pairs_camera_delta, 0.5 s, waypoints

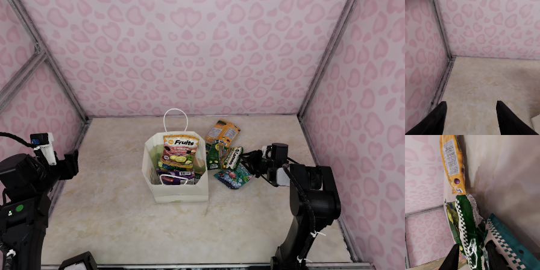R 175 104 980, -62 -16 77, 33 83 44, 34. L -432 60 712, -8 -49 87, 100 -8 5, 64. Camera 880, -1 -64 -77

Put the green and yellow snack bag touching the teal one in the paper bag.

R: position x=-10 y=-5 z=+10 rotation rx=-0.1 ry=+0.3 rz=-0.2 grip=+1 | L: position x=+0 y=+0 z=+0 grip=-1
